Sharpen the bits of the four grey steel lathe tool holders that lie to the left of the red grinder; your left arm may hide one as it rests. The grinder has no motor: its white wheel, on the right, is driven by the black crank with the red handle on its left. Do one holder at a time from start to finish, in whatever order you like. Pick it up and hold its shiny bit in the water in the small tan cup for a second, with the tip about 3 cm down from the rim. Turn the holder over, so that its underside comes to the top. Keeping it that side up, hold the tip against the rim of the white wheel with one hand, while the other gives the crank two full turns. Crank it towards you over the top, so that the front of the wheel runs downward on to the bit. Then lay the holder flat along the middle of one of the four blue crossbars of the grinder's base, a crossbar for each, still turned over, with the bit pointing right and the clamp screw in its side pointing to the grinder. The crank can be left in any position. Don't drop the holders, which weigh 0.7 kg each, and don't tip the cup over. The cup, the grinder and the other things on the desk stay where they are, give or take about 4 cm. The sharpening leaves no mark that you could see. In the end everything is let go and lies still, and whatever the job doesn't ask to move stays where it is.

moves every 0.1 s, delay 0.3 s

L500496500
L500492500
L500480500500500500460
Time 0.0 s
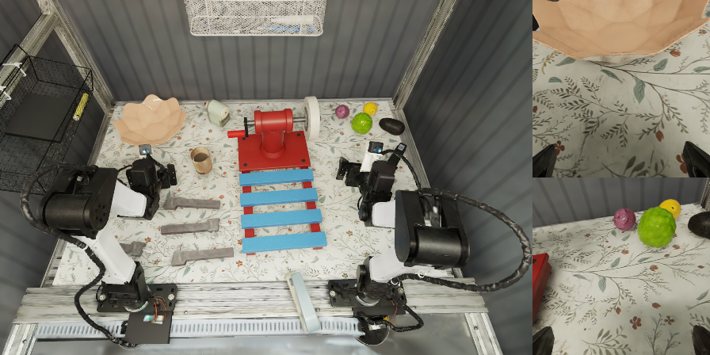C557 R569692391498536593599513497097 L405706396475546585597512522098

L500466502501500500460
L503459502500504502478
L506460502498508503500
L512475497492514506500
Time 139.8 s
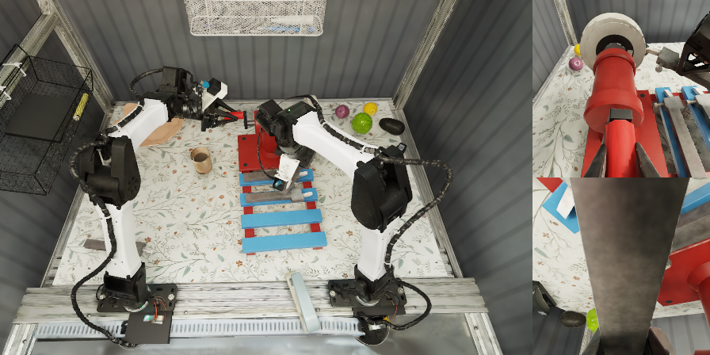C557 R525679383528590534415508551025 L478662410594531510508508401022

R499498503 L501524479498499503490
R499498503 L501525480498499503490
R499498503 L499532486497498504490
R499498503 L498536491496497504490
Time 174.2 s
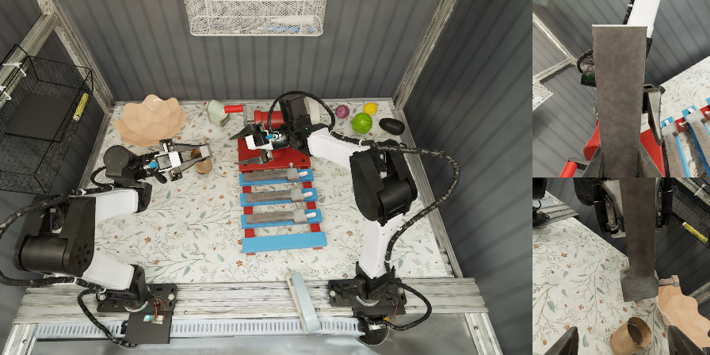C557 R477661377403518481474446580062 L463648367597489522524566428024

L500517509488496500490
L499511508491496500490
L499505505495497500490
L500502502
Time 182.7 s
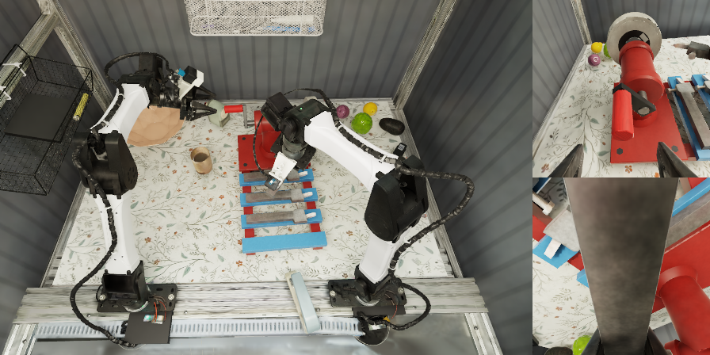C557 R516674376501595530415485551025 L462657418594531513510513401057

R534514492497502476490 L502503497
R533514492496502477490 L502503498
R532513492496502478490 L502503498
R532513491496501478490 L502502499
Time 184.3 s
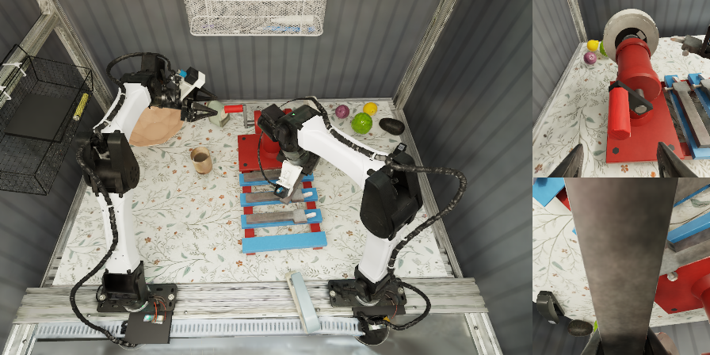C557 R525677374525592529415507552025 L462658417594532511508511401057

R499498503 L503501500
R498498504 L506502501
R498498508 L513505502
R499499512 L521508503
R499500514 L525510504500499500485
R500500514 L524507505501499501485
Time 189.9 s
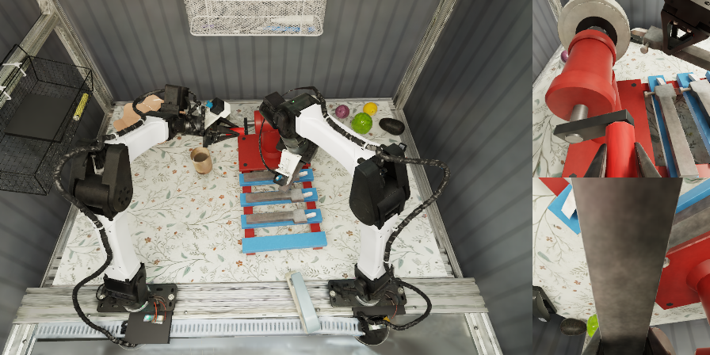C557 R525677383525593528415507552025 L479670401593534513508515401022

R499499502 L496548508489498500490
R499499502 L494552519489498500490
R499499502 L495555529490498500490
R499499502 L494543540495499500490
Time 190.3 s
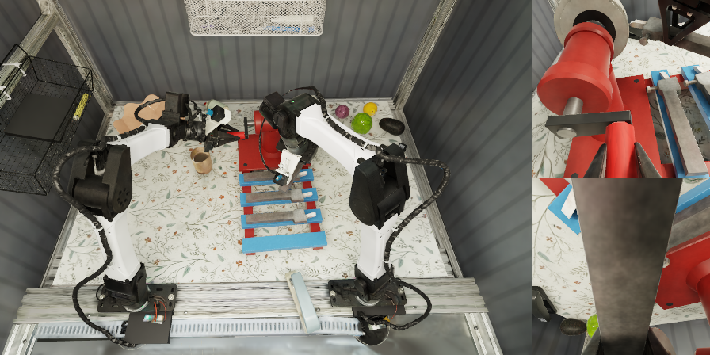C557 R525677383525593528415507552025 L479674401593533515509520402022

R499499502 L494528546498499499490
R499499502 L494510547500500499490
R499499502 L495497546501501498490
R499499502 L497483539501502497490
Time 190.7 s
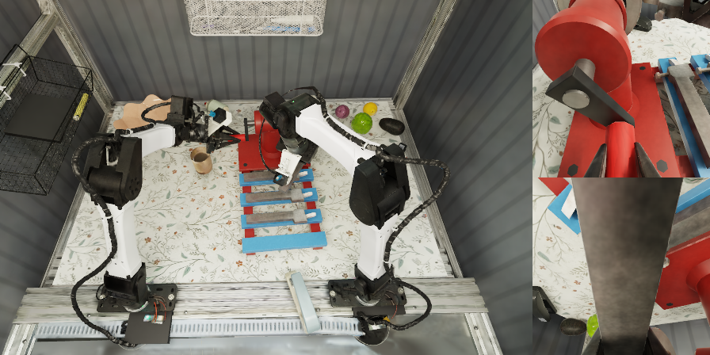C557 R525677383525593528415507552025 L478683407593533513509514401022

R499499502 L499473532500502496490
R499499502 L501464520499503495490
R499499502 L503457512499504495490
R499499502 L505460500499504496490
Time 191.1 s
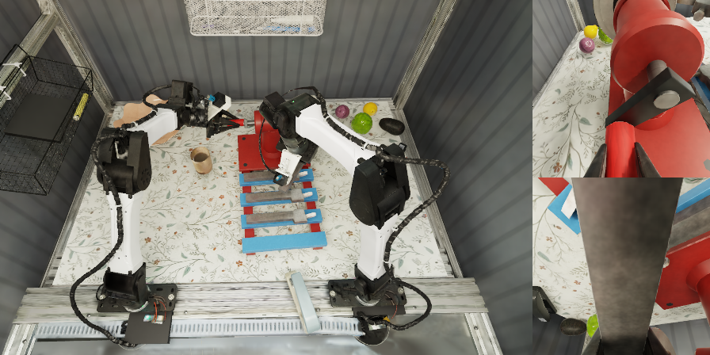C557 R525677383525593528415507552025 L477679422594533514509517402022

R499499502 L506460493501504496490
R499499502 L507462485505504496490
R499499502 L507458477506503496490
R499499502 L507461464505503497490
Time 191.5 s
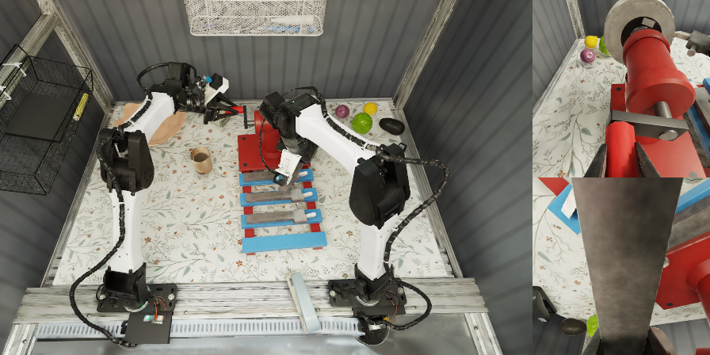C557 R525677383525593528415507552025 L477668423594532509508506401022

R499499502 L508468455503503498490
R499499502 L507486455501502498490
R499499502 L506499457502502499490
R499499502 L505500469
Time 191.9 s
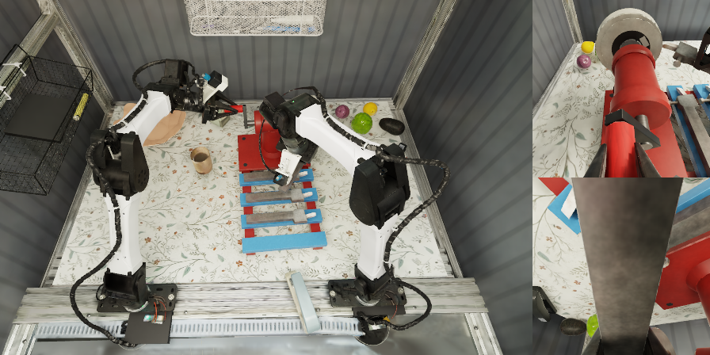C557 R525677383525593528415507552024 L477662416594532509508506401022

R499499502 L503508475501501500490
R499499502 L502516475499500500490
R499499502 L502517475
R499499502 L501525480495500500490
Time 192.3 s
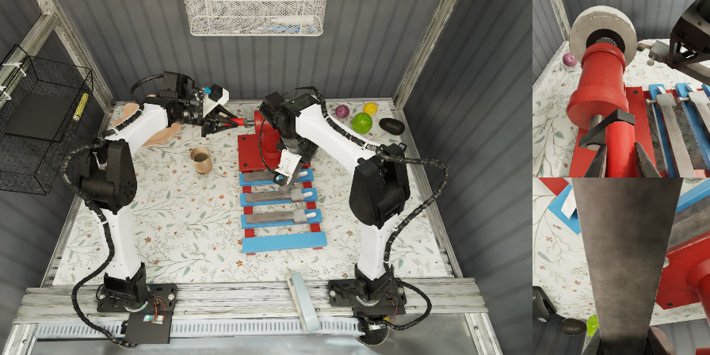C557 R525677383525593528415507552024 L478664405594534510508508401022

R499499502 L499531484493499499490
R499499502 L499537484490499500490
R499499502 L498543493490499500490
R499499502 L496546501490498500490
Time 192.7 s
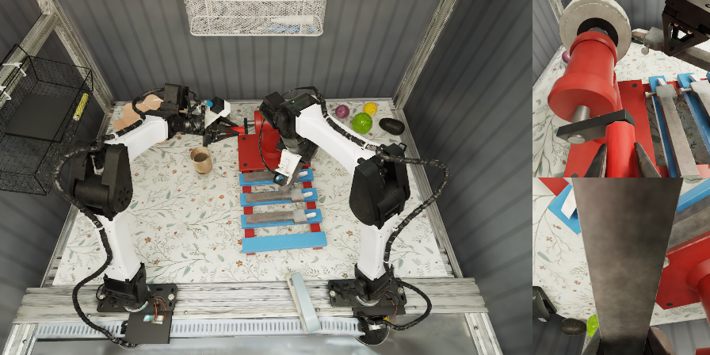C557 R525677383525593528415507552024 L478669402593534513509514401022

R499499502 L495550512490498500490
R499499502 L494556523490498500490
R499499502 L494551535492499499490
R499499502 L494538543496499499490
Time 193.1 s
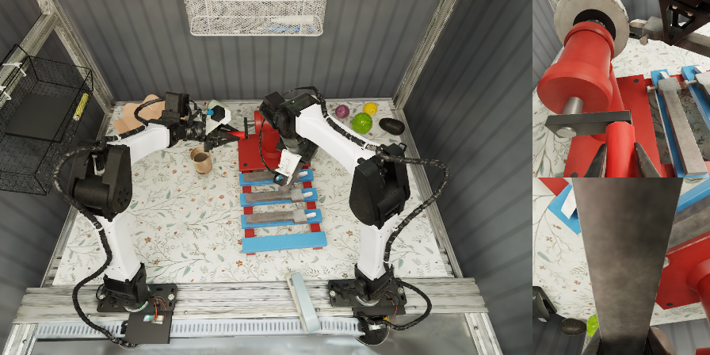C557 R525677383525593528415507552024 L479674401593533515509519402022

R499499502 L494519546499500499490
R499499502 L495505546500500498490
R499499502 L496503533
R499499502 L497492528500501497490
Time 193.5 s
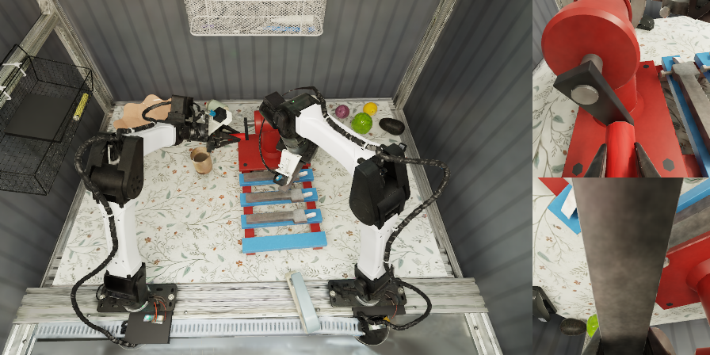C557 R525677383525593528415507552024 L478684410593533513509515401022

R499499502 L499483527499502496490
R499499502 L500467526499503496490
R499499502 L502458520500504495490
R499499502 L504458506499504496490
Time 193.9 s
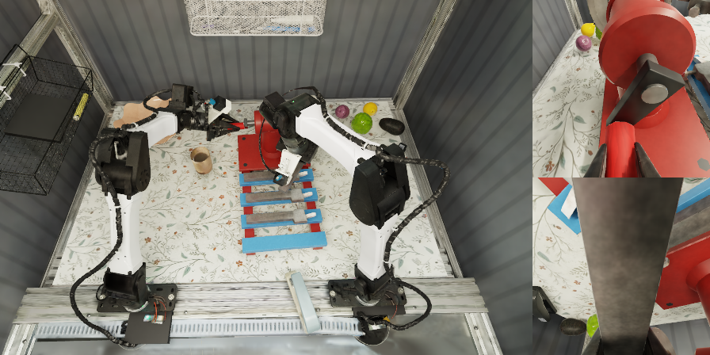C557 R525677383525593528415507552024 L477681420594533513509516402022

R499499502 L505459498501504496490
R499499502 L506461490505504497490
R499499502 L507460483506503497490
R499499502 L506464478507503497490
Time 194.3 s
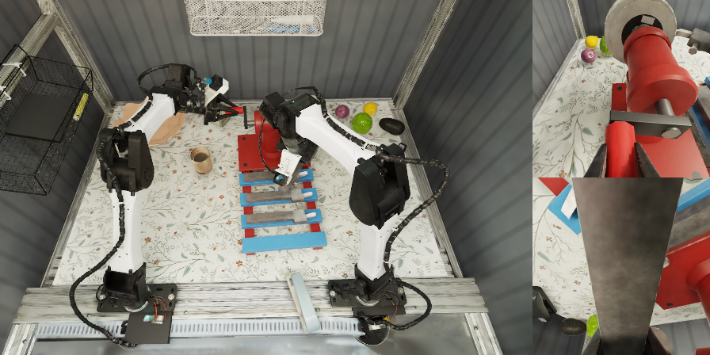C557 R525677383525593528415507552025 L477669423594532510508507401022

R499499502 L506467474507502498490
R499499502 L505476476505502498490
R499499502 L504483482505502498490
R499499502 L504486487505502498490
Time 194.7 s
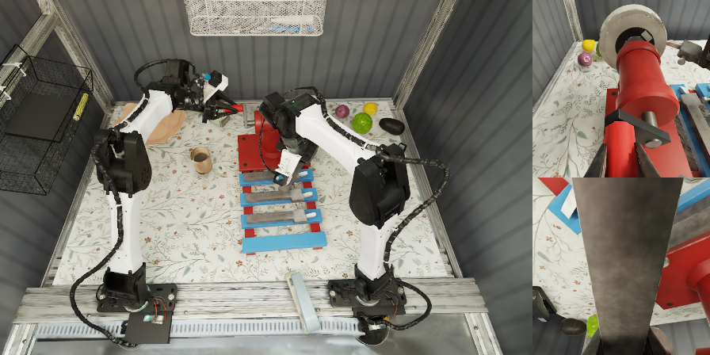C557 R525677383525593528415507552025 L477664419594532509508505400022

R499499502 L503489489504502499490
R499499502 L502492490503501499490
R499499502 L502495490503501499490
R499499502 L501498489
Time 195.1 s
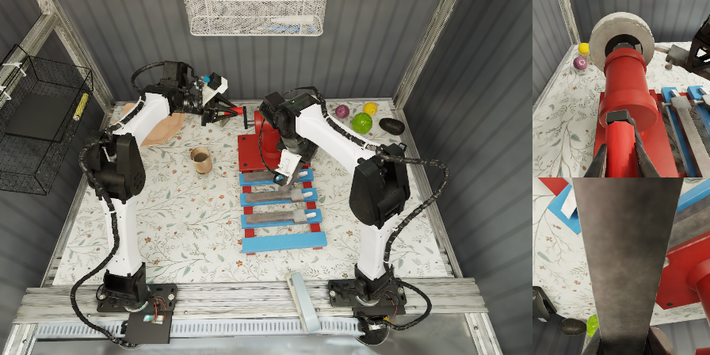C557 R525677383525593528415507552025 L477662414594532510508507401022

R499499502 L501499491501500499490
R499499502 L501499494
R499499502 L501499496
R499499502 L500499497
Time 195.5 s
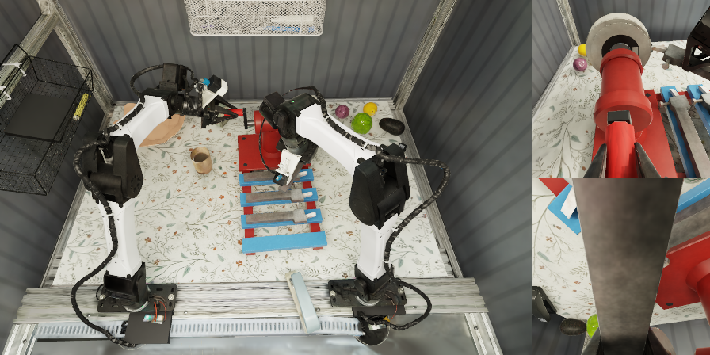C557 R525677383525593528415507552025 L478661412594532511508511401022

R499499502 L500499497
R499499502 L500499497
R499499502 L500499498
R499499502 L500499499
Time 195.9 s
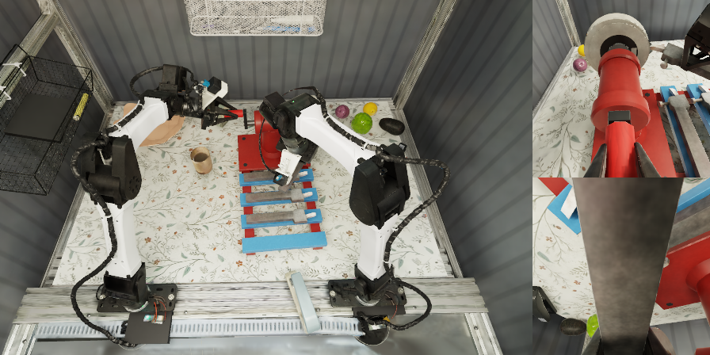C557 R525677383525593528415507552025 L478661412594532511508512401022

R499499502
R499499502
R499499502
R499499502
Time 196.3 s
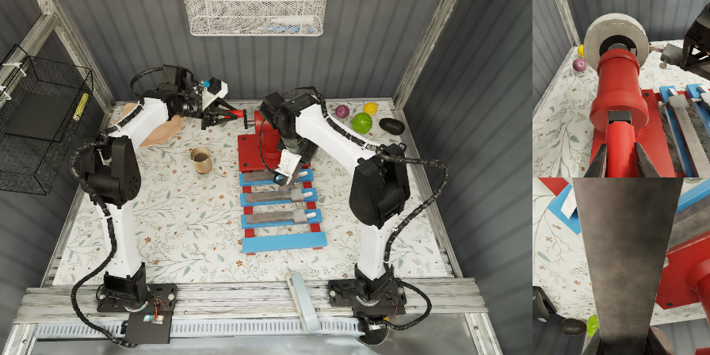C557 R525677383525593528415507552025 L478661411594532511508511401022

R499499502
R499499502
R499499502
R499499502
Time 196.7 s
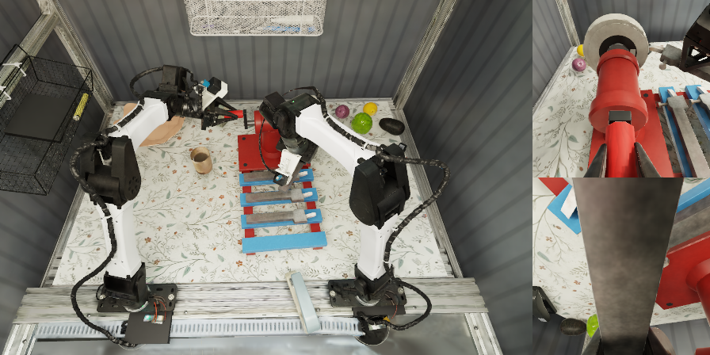C557 R525677383525593528415507552024 L478661411594532511508510401022

R499499502
R499499502
R499499502
R499499502
R499499502
R499499502
R499499502
R499499502
R499499502
R499499502
R499499498
R500499495
R500500483501501500490 L501499500501501500533
R500501471501503501490 L501498500501500500533
R501503458500510502490 L500499500501500501527
R501502446498517503490 L499502503502499502500
R506500451496516502490 L498503503502498503500
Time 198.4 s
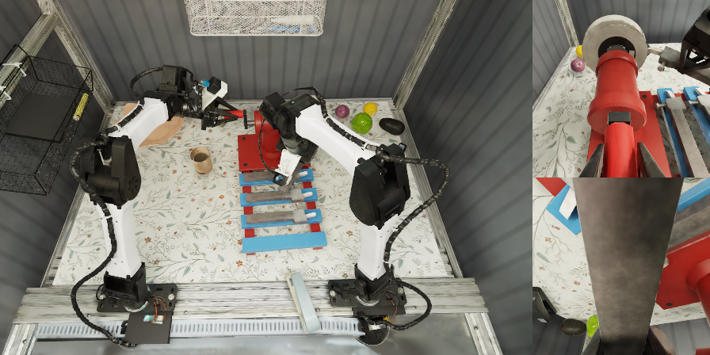C557 R525678383524593529415506553025 L478661411595530510507509401040

R510504444493520501490 L497503502501498503500
R511509439491524501490 L495503502501498503500
R513509442490521500490 L495503502501498503500
R511510436488522501490 L491501501501499503500
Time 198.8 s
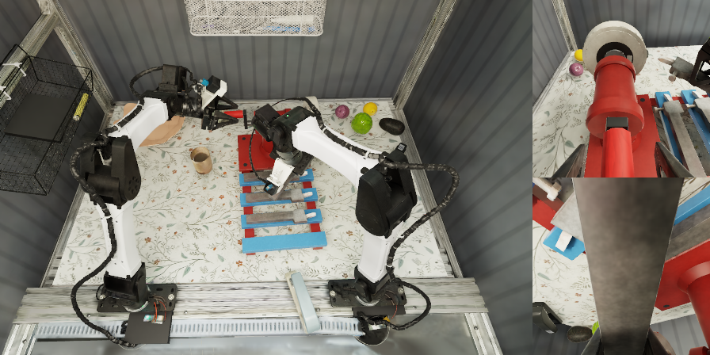C557 R520679377521592533420497560025 L478660410595529509507509401054

R512510433488525502490 L487499500
R514508439489522501490 L486499500
R514509434488524501490 L480500499499498502500
R514510431487526501490 L477500498498498502500
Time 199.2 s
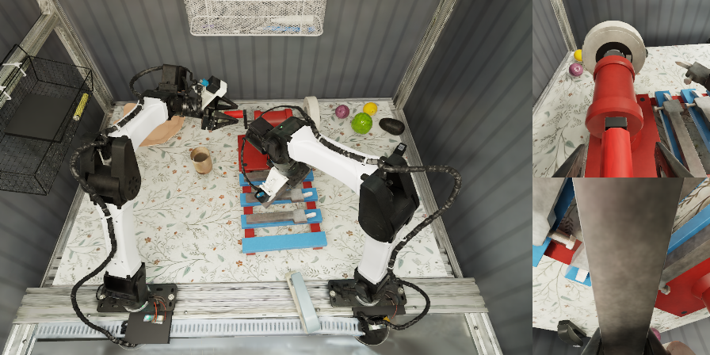C557 R517682368521593529432493573025 L478660410595530509506510401054

R516509438487523499490 L480498497
R515510435487524499490 L480496496
R516510434487526500490 L479495494
R518509438487523499490 L482496494
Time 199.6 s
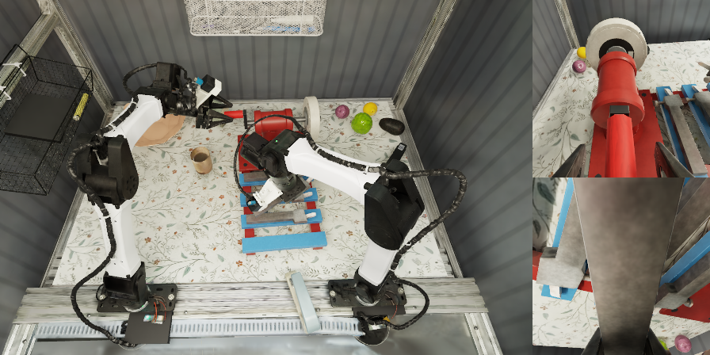C557 R515685357520595524447490584025 L473659411595531510507511401054

R518511441487522499490 L482497495
R519512447488521498490 L485498494
R520515449488520497490 L487499494
R520514452487518496490 L487501495
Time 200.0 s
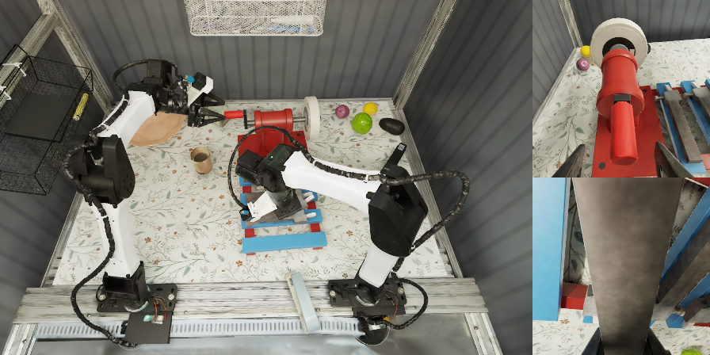C557 R512687347517597519463489592025 L468657410594531511508512401054

R520509458488515496490 L490502496
R521507462489513496490 L491503496497500499500
R522507464489511495490 L492504497497500499500
R523508464489510494490 L492505497497500500500
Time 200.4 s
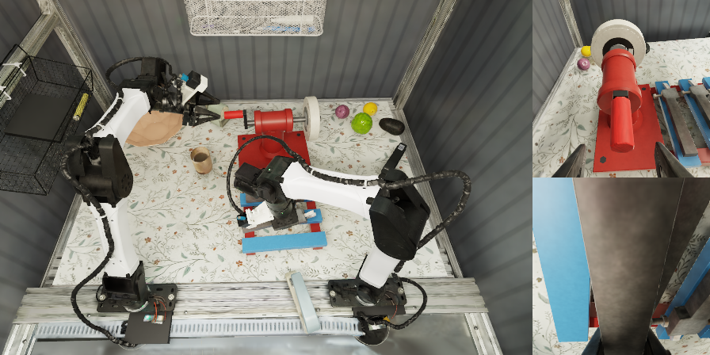C557 R511692340516598514476490597025 L465655410594531511507513401054

R524509464488509494490 L492505497496500500500
R524509464488508494490 L492504497497500500500
R524509464488508494490 L492505498497500500500
R524505466489507494490 L493507498496500500500
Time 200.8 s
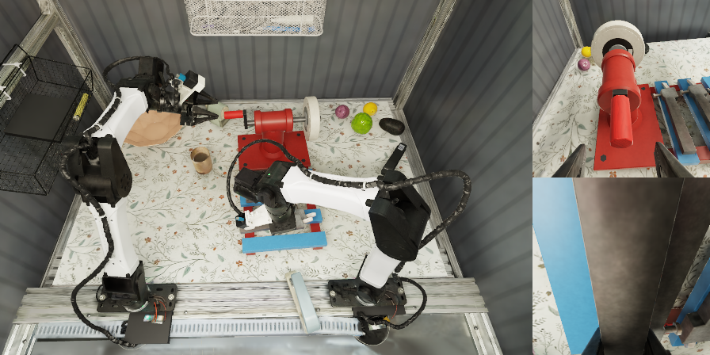C557 R510694338514598513483489598025 L464654409594531511507513401054

R523503468489506494490 L494506499496500500500
R524501469489505493490 L495507499496500499500
R525501470489505493490 L495509499495500499500
R526501470488504492490 L495511499495499499500
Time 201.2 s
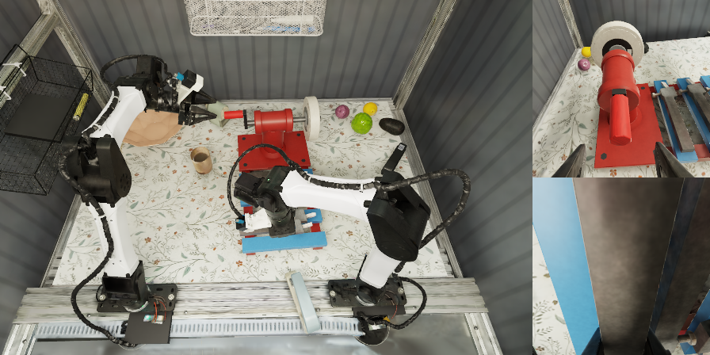C557 R510696337513598512487490599025 L463653409594531511507514401054

R526501470488504492490 L496511500495499500500
R525500472489503492490 L498511500496500500500
R522499477491502492490 L499510500496500500500
R518499484493501492490 L500509500497500500500
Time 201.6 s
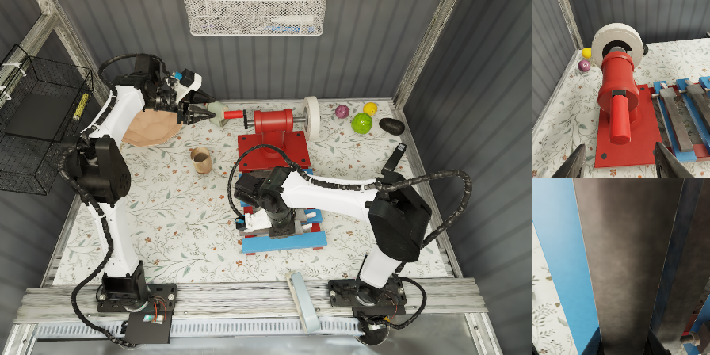C557 R510696336513599511489490599025 L462653409594531511507514401054

R515499490495501493490 L500509501
R512500494497500494490 L500508501
R509500496498500496490 L500506502
R505500498499499497490 L500503502
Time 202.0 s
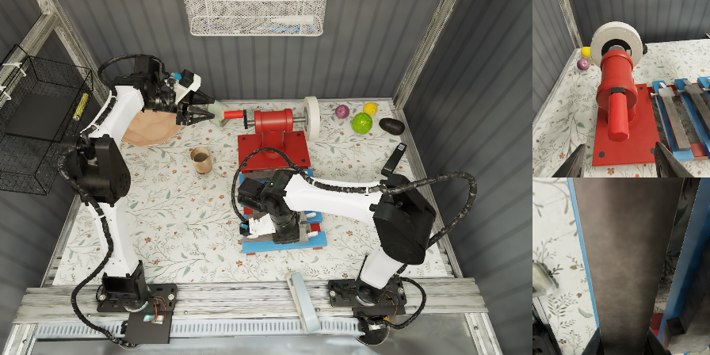C557 R513696331516599505492497600025 L462653408594531510507512401054

R503501499
hold
hold
hold
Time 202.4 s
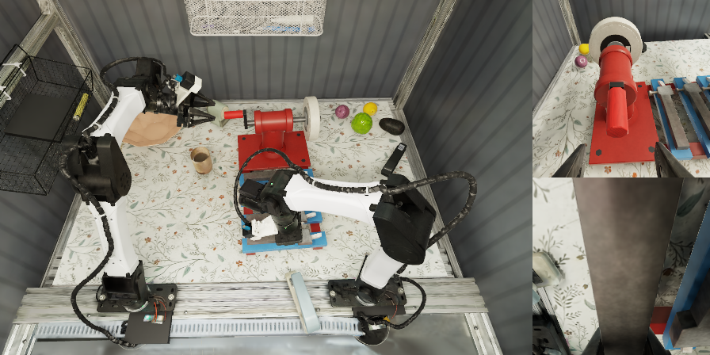C557 R515696329519598503492499600025 L462655409594531510507510401054

hold
R500503500
R500504500
R500508500
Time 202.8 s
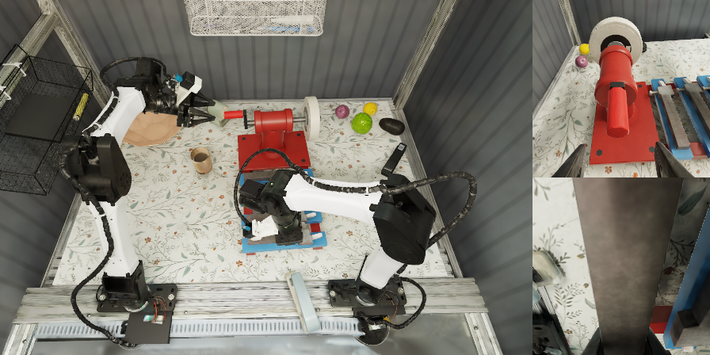C557 R516696329519598502492499600025 L462655409594531510507510401054

R498511500
R497512501
R495512502
R495512502
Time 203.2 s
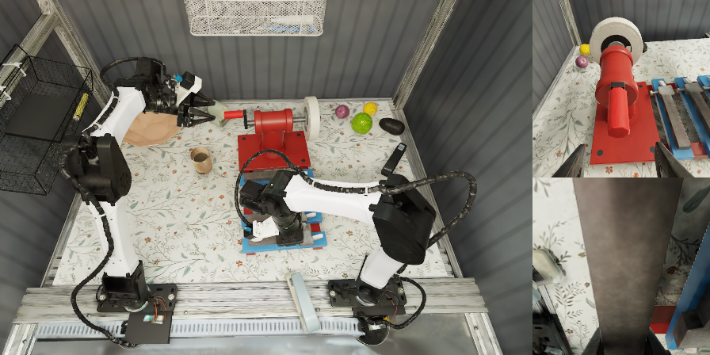C557 R516697329520598502492500600025 L462655409594531510507510401054

R495513502
R495512502
R495511502
R495510502
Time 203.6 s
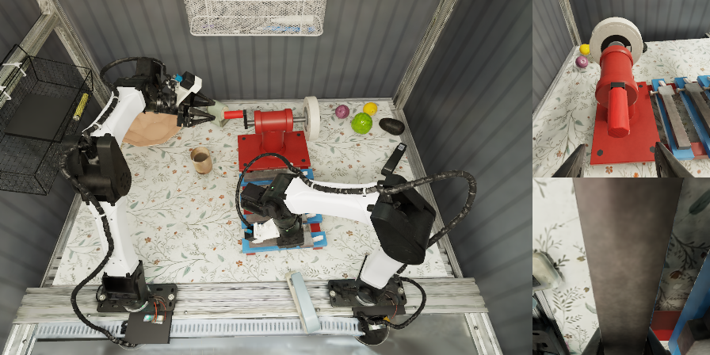C557 R517699328520598502492500600025 L462655409594531510507510401054

R496508502
R496507502
R497506502
R497505501
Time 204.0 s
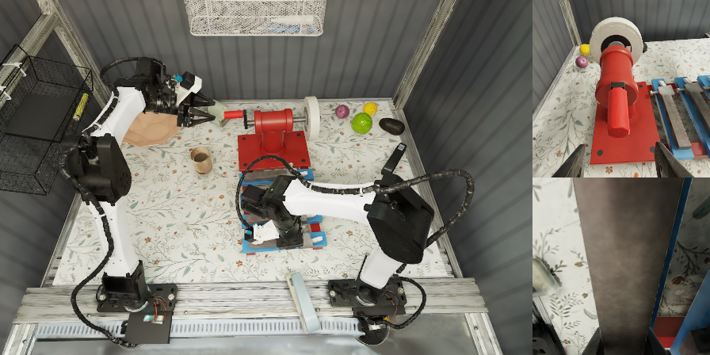C557 R516701329520598502492499600025 L462655409594531510507510401054

R497505501
R497504501
R498503501
R499502501
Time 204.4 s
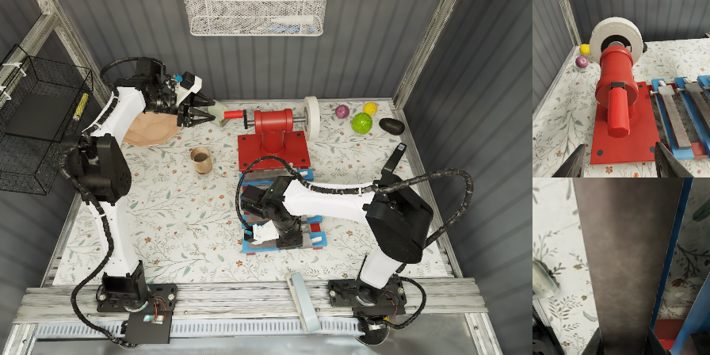C557 R516702329520598502492499600025 L462655409594531510507510401054

R500502500
hold
hold
hold
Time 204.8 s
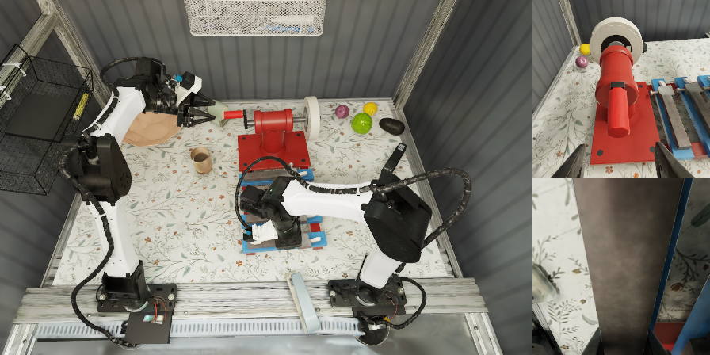C557 R515702329519598502492499600025 L462655409594531510507510401054

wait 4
R500502500499500500526
R500501500499500500526
R500501500499500500522
hold
R499498501
R499498501
R499497501
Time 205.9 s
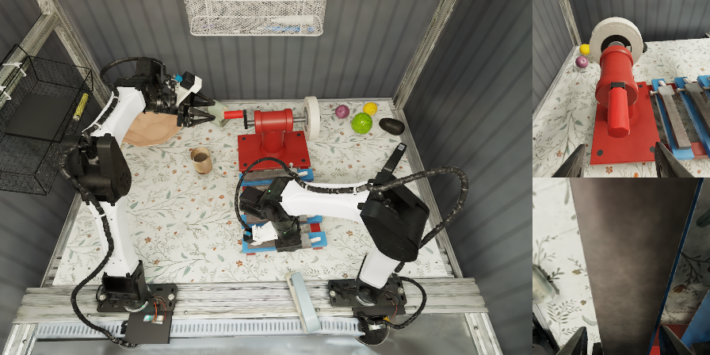C557 R516703329520598502491500600049 L462655409594531510507510401054

R499496501
R499486501501500503500
R499476501501500504500
R498458500500500511500
R499445500499500517500
R501444498497500521500
R501450496496499522500
R500467494495498517500
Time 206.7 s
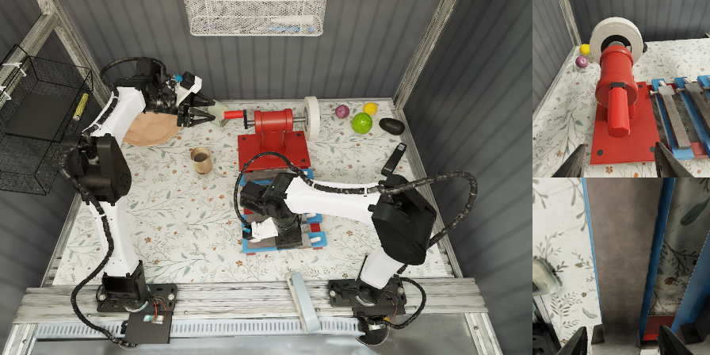C557 R515696329514599503490498600049 L462655409594531510507510401054

R498479493495498512500
R496489494496498507500
R496492496497499505500
R496493498499500505500
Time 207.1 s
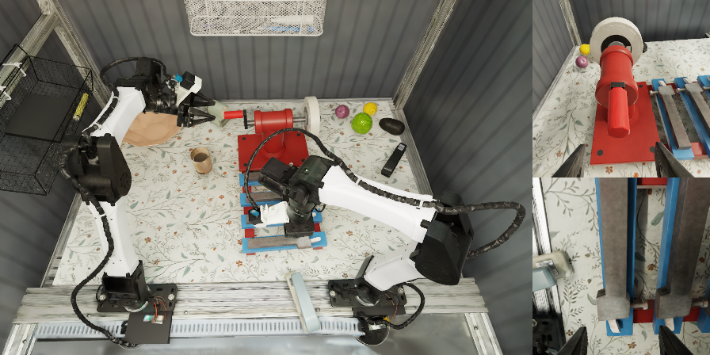C557 R516682330494600503492497600049 L462655409594531510507510401054

R496493500500500504500
R496493500500501504500
R496493500500501504500
R497494501500501504500
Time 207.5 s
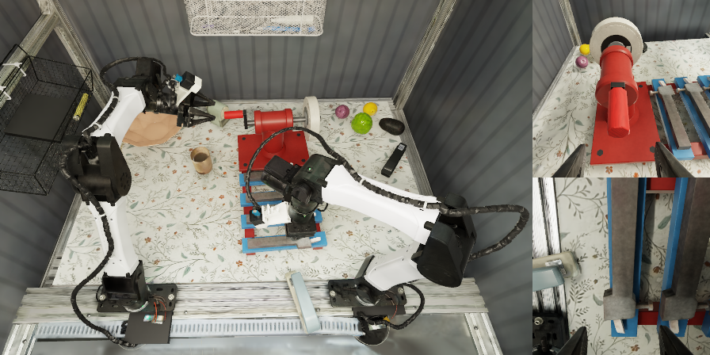C557 R516682329492600500490499600049 L462655409594531510507510401054

R497495501
R498498501
hold
hold
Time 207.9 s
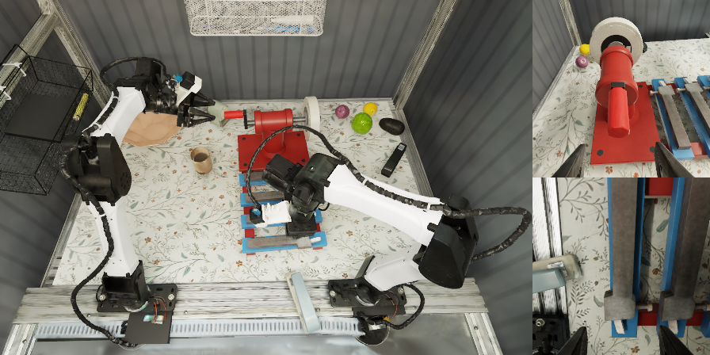C557 R515680329489599500491499600049 L462655409594531510507510401054

hold
hold
hold
hold
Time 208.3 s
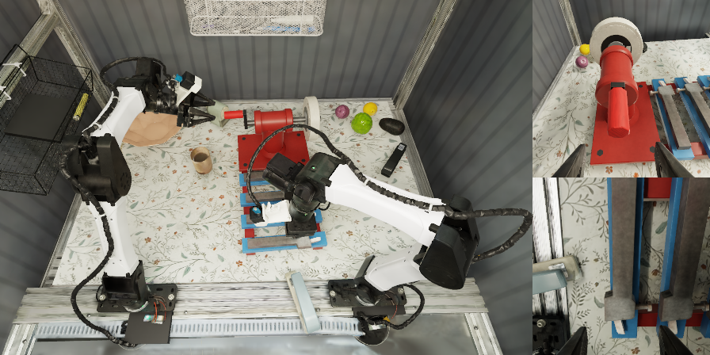C557 R515680329488599500491499600049 L462655409594531510507510401054

hold
hold
hold
hold
